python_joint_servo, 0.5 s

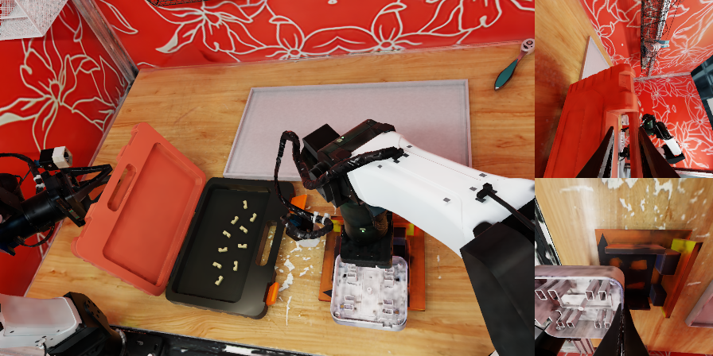R joints 43 87 61 -64 -1 -49, 184 -136 91, -3 0 -100, 100 0 -3, 2. L joints 44 70 36 -45 82 -2, 250 308 197, 69 -71 -13, -2 -20 98, 32. Camera -92 -191 705, 53 32 -79, 19 -95 -26
right.servo_j([0.747, 1.526, 1.057, -1.121, -0.009, -0.850])
right.gripper.move(0.002)
left.servo_j([0.764, 1.221, 0.635, -0.791, 1.438, -0.035])
left.gripper.move(0.032)

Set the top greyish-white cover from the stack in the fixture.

right.servo_j([0.753, 1.517, 1.052, -1.107, -0.025, -0.844])
right.gripper.move(0.000)
